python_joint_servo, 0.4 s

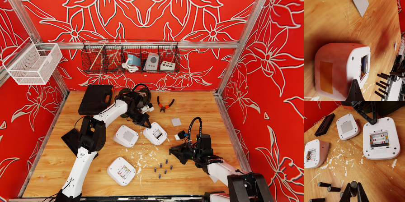R joints 6 73 19 9 -50 -13, 250 -152 85, 39 80 -46, 74 -57 -36, 9. L joints -27 144 126 -63 44 6, 407 -34 66, -21 -67 -71, -50 -55 67, 0. Camera -110 -45 873, 67 0 -75, 0 -100 0
right.servo_j([0.106, 1.277, 0.326, 0.162, -0.867, -0.230])
right.gripper.move(0.009)
left.servo_j([-0.467, 2.521, 2.202, -1.101, 0.768, 0.096])
left.gripper.move(0.000)

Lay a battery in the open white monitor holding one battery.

right.servo_j([0.226, 1.336, 0.534, -0.049, -0.603, 0.167])
right.gripper.move(0.000)
left.servo_j([-0.468, 2.546, 2.189, -1.097, 0.717, 0.093])
